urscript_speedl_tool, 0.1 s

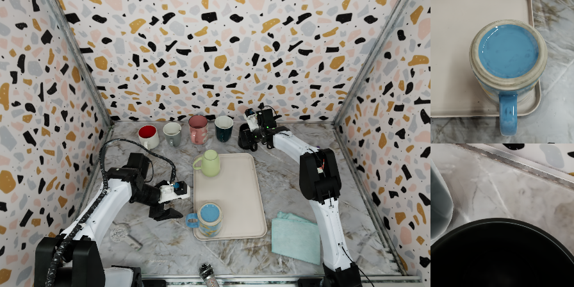R 160 816 734, -31 71 63, 90 1 43, 81. L -106 722 340, 72 70 4, 4 2 -100, 62. Camera 882, 1 77 64, 100 -1 0

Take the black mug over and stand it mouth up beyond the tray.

speedl(in_tool([0.000, 0.000, 0.000, 0.00, 0.00, 0.00]), a=5) # right
rq_move(148) # right
speedl(in_tool([-0.001, 0.000, 0.004, 0.00, 0.00, 0.00]), a=5) # left
rq_move(87) # left
